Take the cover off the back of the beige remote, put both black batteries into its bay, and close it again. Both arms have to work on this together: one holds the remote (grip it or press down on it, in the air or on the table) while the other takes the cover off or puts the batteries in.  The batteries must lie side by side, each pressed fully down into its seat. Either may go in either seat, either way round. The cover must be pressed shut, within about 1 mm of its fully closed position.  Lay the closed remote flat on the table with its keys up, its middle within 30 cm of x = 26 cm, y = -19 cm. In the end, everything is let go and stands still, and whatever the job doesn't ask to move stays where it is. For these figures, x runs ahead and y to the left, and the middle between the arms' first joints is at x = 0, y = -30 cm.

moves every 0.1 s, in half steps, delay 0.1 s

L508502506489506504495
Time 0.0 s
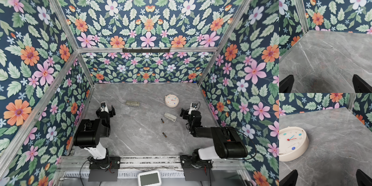C551 R599708375515543589598505481095 L426704379476524594597504524095

L519504510478512510495
L528500518469518515500
L535490526466524518500
L541498526462530520500
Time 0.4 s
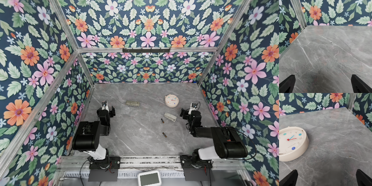C551 R599708375515543589598505481095 L427706380478533592598509520091

L543512519456534520500
L543518514454538519500
L545514514455540518500
L548508515459542517500
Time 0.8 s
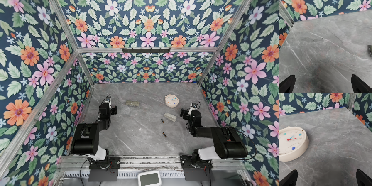C551 R599708375515543589598505481095 L433707385488549586598520502091

L547508513461544516500
L548514511460548514500
L548522509460550512500
L549522508461552510500
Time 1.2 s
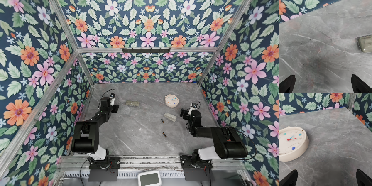C551 R599708375515543589598505481095 L439707388500563578595525479091

L547518507465552508500
L547514507468554505500
L548512504470554504500
L548510504473556501500
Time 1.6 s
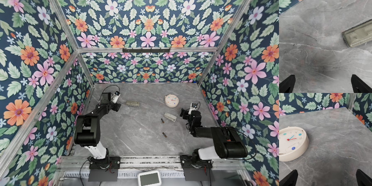C551 R599708375515543589598505481095 L445710392515575564585523454091

L550510504474558499500
L549510502475558496500
L549510502476560493500
L548510498480560490500
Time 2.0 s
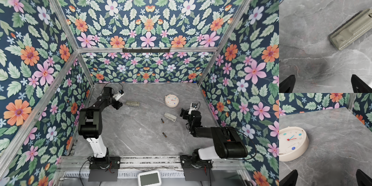C551 R599708375515543589598505481095 L452712395529582550570517431091

L547508496480560486500
L549508493481560483500
L547508494483558481500
L545508490486558477500
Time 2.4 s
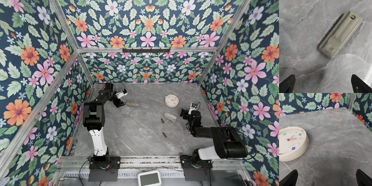C551 R599708375515543589598505481095 L459714398544583534549510413091

L545508488485558476500
L547508488488556472500
L544506487487554470500
L534502477489540474500
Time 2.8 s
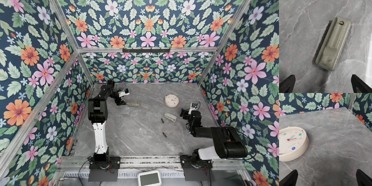C551 R599708375515543589598505481095 L465717402557580518525504403091

L534498475489536474500
L531494472489532474500
L530492483491530474500
L528496477489524476500
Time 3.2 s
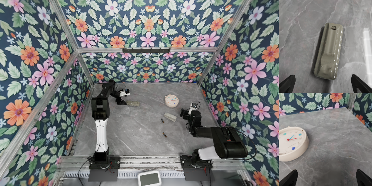C551 R599708375515543589598505481095 L468718403565576507507503400091

L527496475488522477500
L527494475488522477500
L528492482489522476500
L526494476488520477500
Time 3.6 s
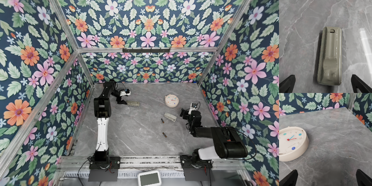C551 R599708375515543589598505481095 L471719405570572501497505400091

L521492469484512480500
L518490466484508484500
L515484469485504486500
L515486476487502488500
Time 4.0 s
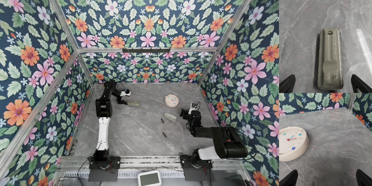C551 R599708375515543589598505481095 L472720404572569496491504401091

L512488479487500488500
L512490479488500489500
L510492481488500491500
L507496485491500493500
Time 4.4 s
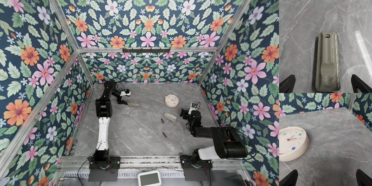C551 R599708375515543589598505481095 L473718403574567494490503401091

L505498490494500496500
L502502495
L501504496
L499506498
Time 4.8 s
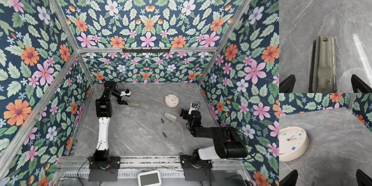C551 R599708375515543589598505481095 L474717401576564493490500400091

L497506499
hold
hold
L489516500499502503488
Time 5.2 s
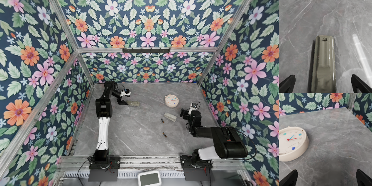C551 R599708375515543589598505481095 L474718401576564492490500400091

L483528500499504503488
L483530500499504503494
L484526502
L485516505
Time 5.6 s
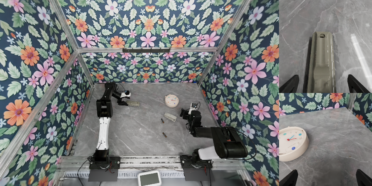C551 R599708375515543589598505481095 L474723400576564489488497401079

L486512507505498502500
L486518507505498502500
L486518507505498502500
L486508514510498503500
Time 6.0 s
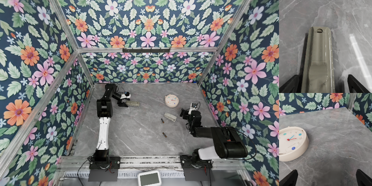C551 R599708375515543589598505481095 L473726399576563488488495401079

L488506513510498503500
L488504513508498504500
L488504513507500508500
L487504511508500510500
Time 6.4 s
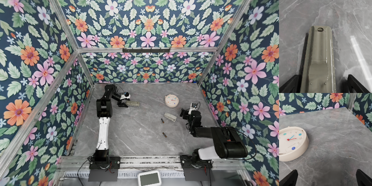C551 R599708375515543589598505481095 L473727399579561489489497401079

L487504511506500511500
L487504511506500511500
L487504511506500511500
L487504511506500511500
L488504508505500509500
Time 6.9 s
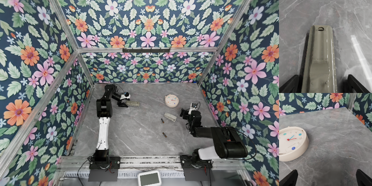C551 R599708375515543589598505481095 L473727400578562489488498401079

L489502506505500507500
L492502503
L492502503
L492502503
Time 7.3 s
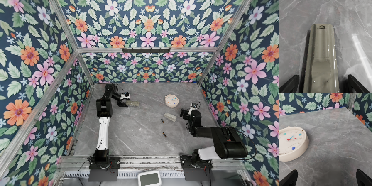C551 R599708375515543589598505481095 L472728401577563490488499401079

L494502500
L495500498
L495500498
L497500497
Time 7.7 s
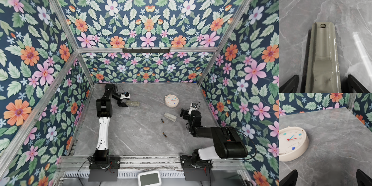C551 R599708375515543589598505481095 L472728401576564491488500401079

L499500496
L499500496
L499500496
L499500496
L499500496
L499500496
L499500496496498499460
